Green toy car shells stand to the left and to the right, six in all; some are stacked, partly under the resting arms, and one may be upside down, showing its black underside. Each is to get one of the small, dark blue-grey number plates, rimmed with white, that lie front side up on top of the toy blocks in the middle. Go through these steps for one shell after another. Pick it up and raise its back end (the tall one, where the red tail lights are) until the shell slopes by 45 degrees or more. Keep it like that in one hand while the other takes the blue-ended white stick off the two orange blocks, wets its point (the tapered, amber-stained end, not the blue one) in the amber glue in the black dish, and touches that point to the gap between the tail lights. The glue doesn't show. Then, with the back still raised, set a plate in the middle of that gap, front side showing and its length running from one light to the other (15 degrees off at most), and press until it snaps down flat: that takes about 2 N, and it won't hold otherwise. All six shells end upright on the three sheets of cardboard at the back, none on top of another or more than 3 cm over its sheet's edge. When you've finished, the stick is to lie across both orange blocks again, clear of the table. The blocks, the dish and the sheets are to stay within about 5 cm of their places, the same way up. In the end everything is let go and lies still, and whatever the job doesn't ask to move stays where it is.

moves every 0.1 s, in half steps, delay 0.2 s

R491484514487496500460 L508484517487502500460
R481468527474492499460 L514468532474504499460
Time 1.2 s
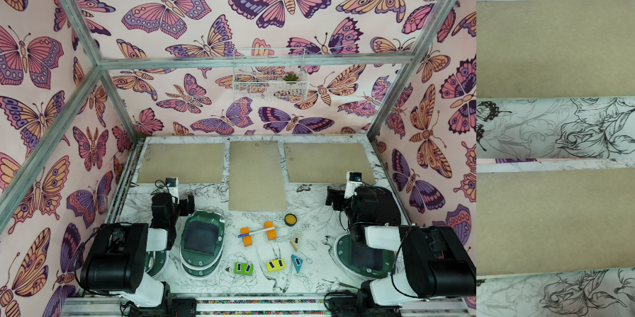C551 R596697376508542590600500491095 L441702375501545590600501498096

R472438529464490500466 L521434534464506500467
R465426514456486498488 L526414521457506500487
R464436472446486499493 L526420475444506500493
R467448440435486497500 L524432439436506501500
R469452408434484496500 L519442403433504501500
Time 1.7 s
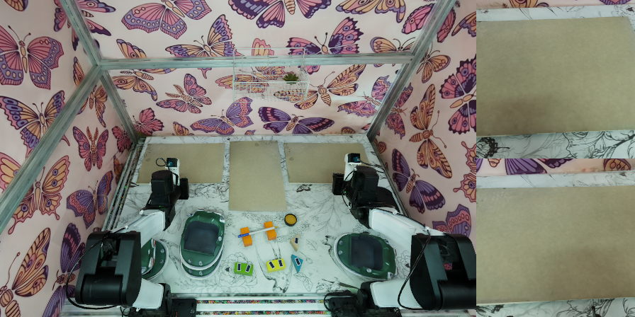C551 R593683384505551586600499495045 L444687384504553585600501495045

R473446389435486497500 L514440383436504501500
R478448373440486498500 L509442367441504502500
R482448365445486497500 L505440362446504501500
R486452357448488497500 L502442355450504503500
R489450355452488497500 L501440353454502502500
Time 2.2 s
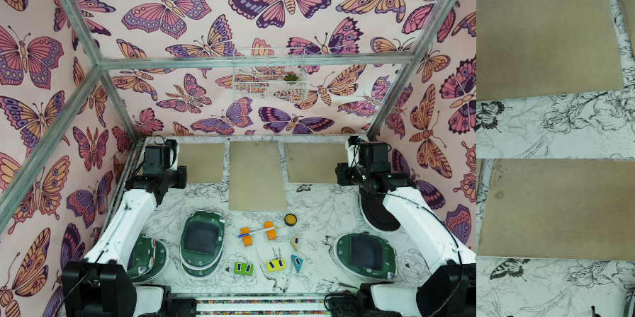C551 R588666373500573569600498502045 L448668373506574567600500491044

R493458362458488497500 L500450359460502503500
R495466372462490496500 L499458370464502502500
R496474387466490498500 L497468384468500502500
R497484417473492498500 L496482412476500501500
R498486428479494499500 L496484425478500501500
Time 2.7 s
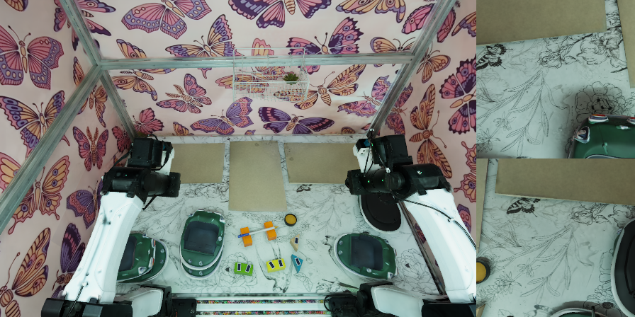C551 R586654353498585552600498507045 L448655352506586551599499489044

R499488436482494499500 L497484434483500501500
R498482441486494498500 L498478441487500500500
R498480448490494500500 L498480448490500500500
R496482455492494499500 L499482453493500500500
R498486461492494499500 L500484460493500500500
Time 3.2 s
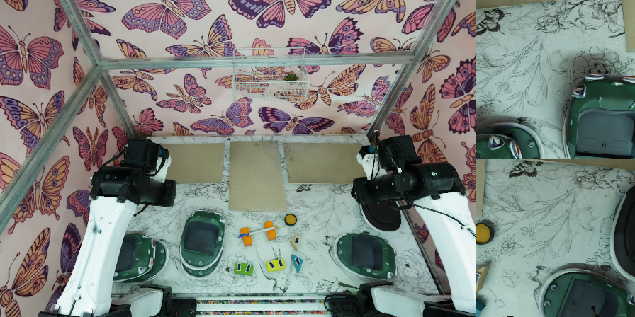C551 R586651342498590543600498509045 L448652342506591542599499489044

R497488467493494500500 L499484463
R498488468493496500500 L499484466
R498488468493496500500 L499484466496500501500
R498486468496496501500 L498484468
R498488474 L499486476
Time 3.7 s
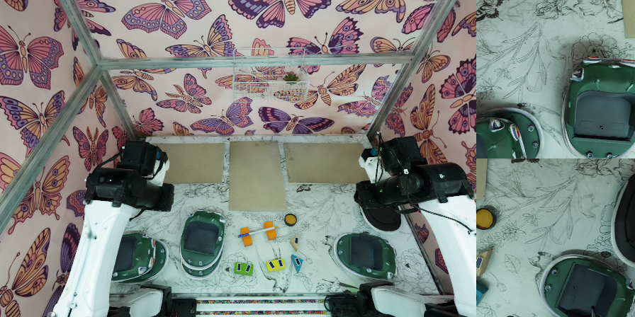C551 R586649338497592539599498511045 L448650337506592539599499488044

R497492480 L497490480
R496492485 L498492484
R497492490 L499490486
R497492490 L497490487
R497492490 L497490487
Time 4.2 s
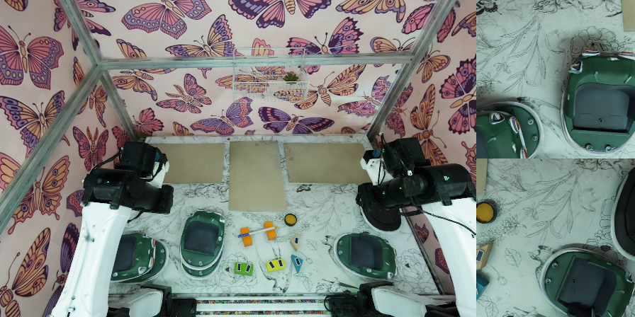C551 R586649336497592538599499511045 L448649335506593537599499488044

R498496491 L497492490
R498498494 L498496491
R499498496
hold
hold
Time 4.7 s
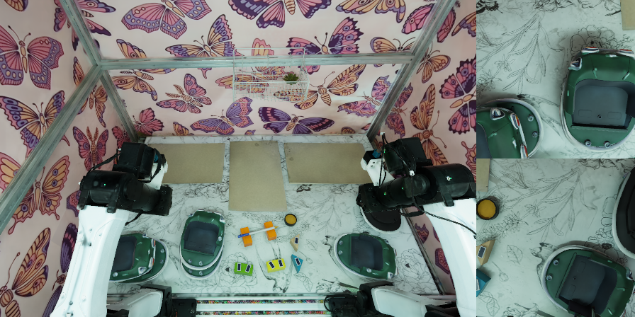C551 R586648335496593538599499512045 L447648333506592538599498488044

hold
hold
hold
R473510498 L500514523505502496480
R445520497500504500500 L500526546509504496480
R426530496500510500500 L499542564515506493489
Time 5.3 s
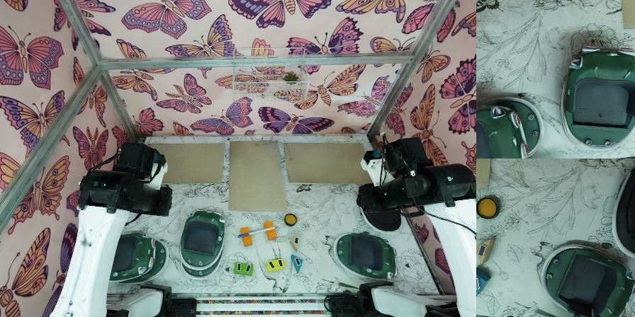C551 R586648334496593538599499513045 L447648333506593538599499488040

R429538499500520500500 L497548575520508493500
R439536506501526502500 L498542577522510493500
R440536511503530500500 L497536578528512494500
R435538514503530500500 L492536579532514496500
R430540514504528499500 L490542579532514496500
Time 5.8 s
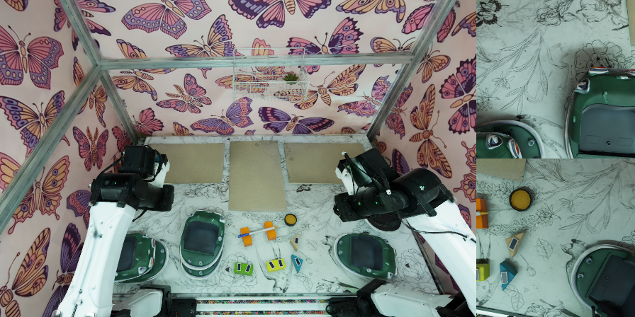C551 R569652331492593536598501519045 L446657342508590542599497488025

R454532515504526499500 L493526563528514497500
R454532515504526499500 L493524563532514498500
R447532513504526499500 L489528564534514499500
R429538509504524499500 L481544565534514499500
R447532510504520499500 L486528554530514500500
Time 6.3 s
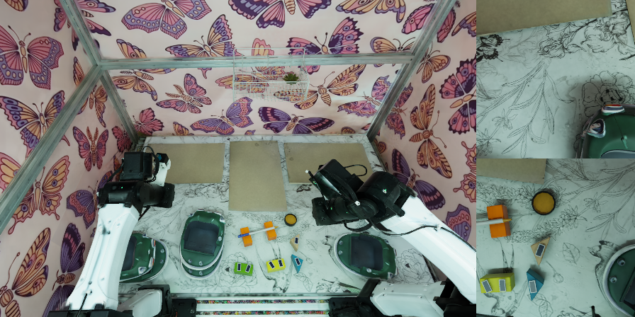C551 R556657330494593537599502512045 L444665352511584553599497484025

R450530513507522500500 L494504542526512501500
R447528513507522500500 L502486532520512500500
R430536511506520498500 L501490522514508499500
R444528513507518500500 L503496513509506498500
R443522514510520503500 L500500510507506500500
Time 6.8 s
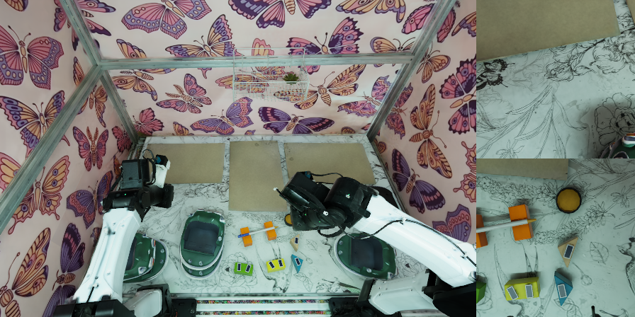C551 R543663328496593536600501507045 L441670358513578561598499480025

R440518513510520503500 L501502504
R423524511510518503500 L501504502
R443524514507516500500
R444524513507518500500
R441522512510518500500
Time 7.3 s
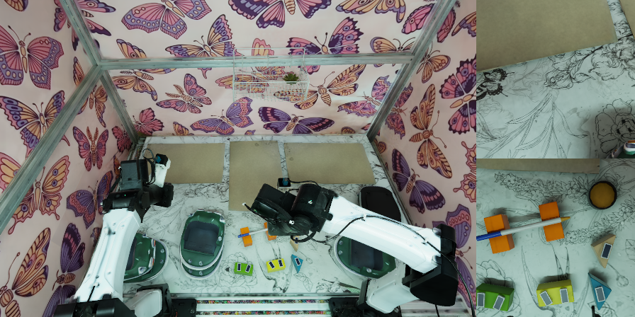C551 R527669327497593536600502503045 L442670360515576563597500477025

R425526510510518500500
R446528509509516498500
R447528510509516498500
R445526510509516498500
R427528510509516498500
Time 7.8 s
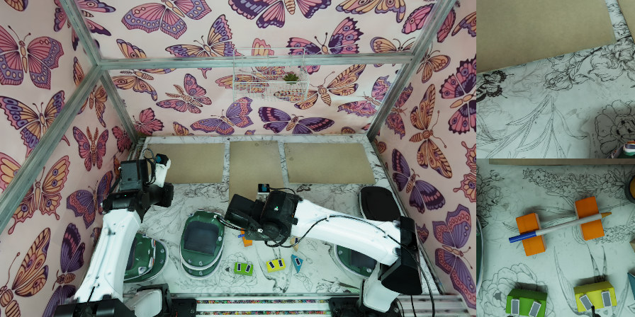C551 R515673327498593537600503498045 L442670360515576564597500477025

R449530509506514495500
R453534508506516495500
R450532508506516495500
R438532507508516497500
R454534505507512492500
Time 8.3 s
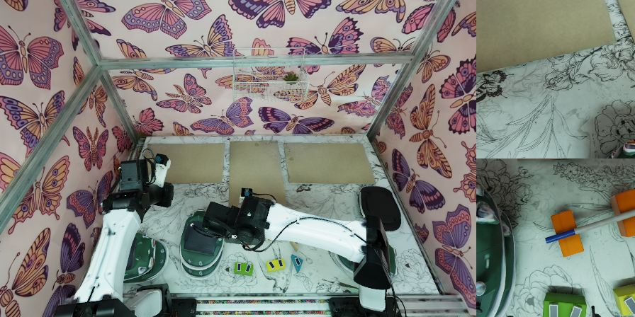C551 R501677326497593538600506494045 L442670360515576564597500477025

R471534505506512491500
R479528509507512490500
R479524509508512491500
R482526509507510490500
R490528507506510488500
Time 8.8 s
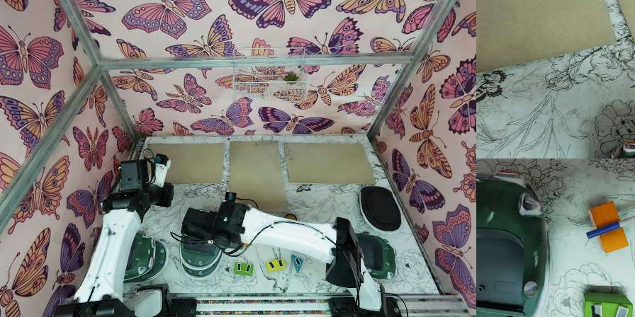C551 R488680325496592538599509490045 L442670360515576564597500477025

R496524508507510490500
R499524508507510490500
R500524507507508490500
R497524510507508490500
R499526508506508488500
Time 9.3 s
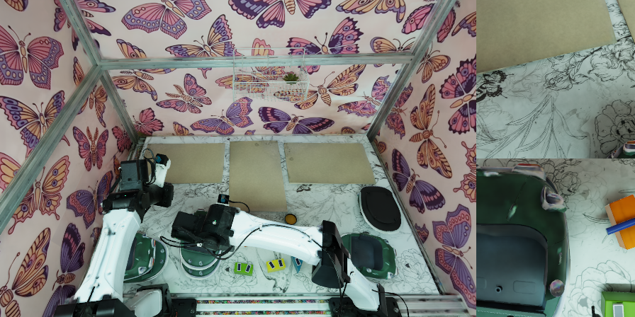C551 R483682325496592539599509488045 L442670360515576564597500477025

R503524510506508488500
R510522510506506488500
R516520511506506488500
R516518511506506488500
R516518511507506490500
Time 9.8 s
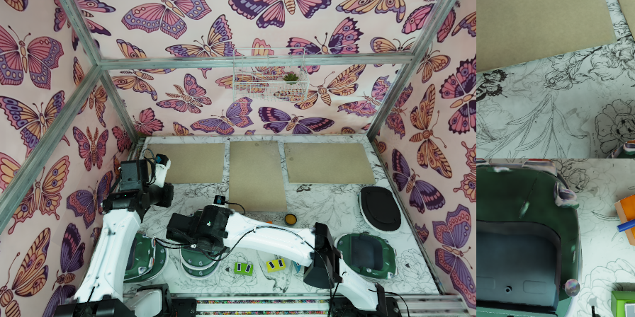C551 R481683325497592539599509487045 L442670360515576563597500477025

R514518512507506490500
R512518509506504491500
R509518506504502492500
R507512502501502494500
R506506501
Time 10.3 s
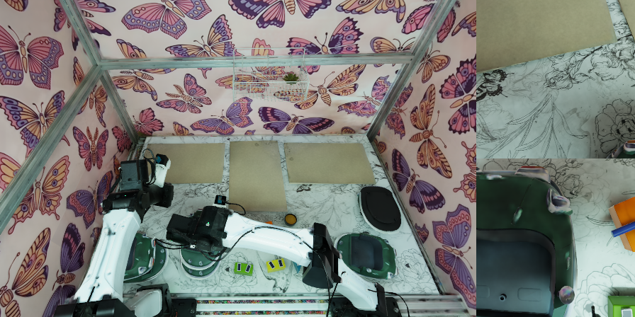C551 R482684326500591541599506485045 L442670360515576563597500477025

R503502500
hold
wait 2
R500518507
R500538513500498500500
R498550517
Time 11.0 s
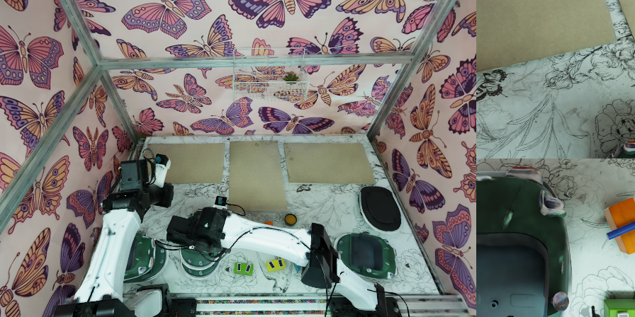C551 R483685326502591541599505484045 L442670360515576563597500477025

R489536521502496506500
R481516525503496513500
R481500522503498513500
R485496517503498510500
R484494512503496510500
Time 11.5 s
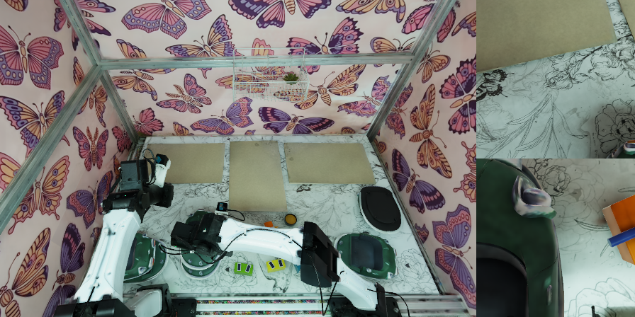C551 R484698327507591540599500484045 L442670360515576563597500477025

R489498511502496509500
R493502513500496507500
R491498514502498509500
R491498514502498509500
R491496512502498509500
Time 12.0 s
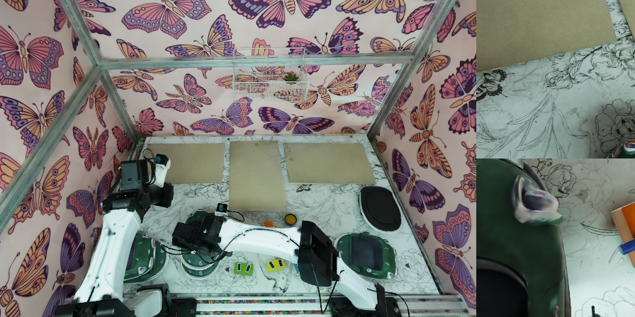C551 R484700328506591540599501485045 L442670360515576563597500477025

R493494510500496507500
R493494508499496506500
R493494508
R495494506
R495494506
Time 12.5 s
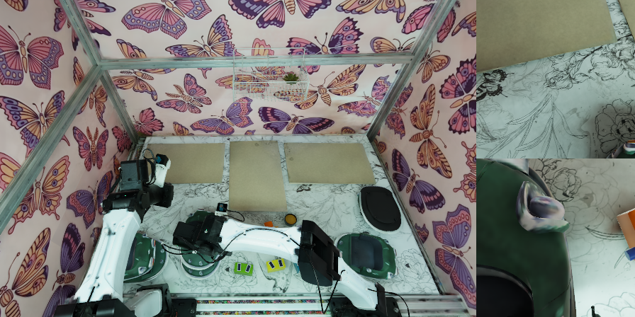C551 R483701329504591541599503485044 L442670360515576563597500477025

R496494505
R498494501
R500494500
R499494498
R500496497
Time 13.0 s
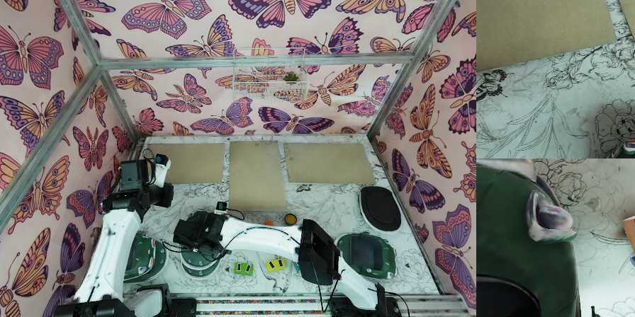C551 R482701330502591542599504486044 L442670360515576563597500477025

R500494497
R500496497
R500496497
R500494497
R499496498
R500496500
R500496500500500500460
R500496500500500500460
R499496498501500502476
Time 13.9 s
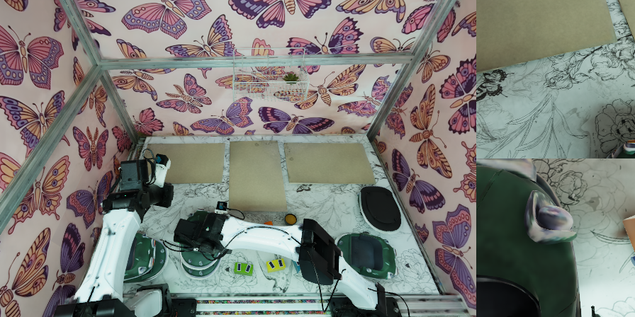C551 R483701330502591541599504486035 L442670360515576563597500477025

R498496501503502500476
R498496501503502500476
R498468504
R499440506
R509420518502496506490
R523418530500490510490
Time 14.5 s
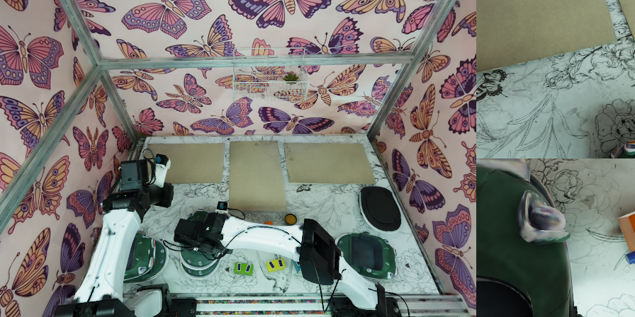C551 R483699330503592540599503486025 L442670360515576563597500477025

R532440528498488507490
R542440538501484512490
R543444540503478518490
R547448542503472520490
R520454535504476522490
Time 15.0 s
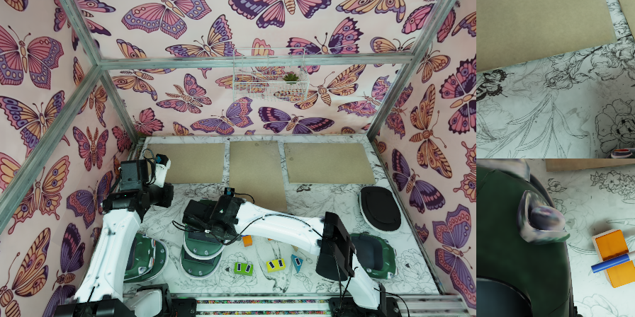C551 R491687334499592538599505491025 L442670360515576563597500477025

R514456537509474526490
R520464533512470526490
R538466529514466525490
R516462528514474525490
R514456532519474528490
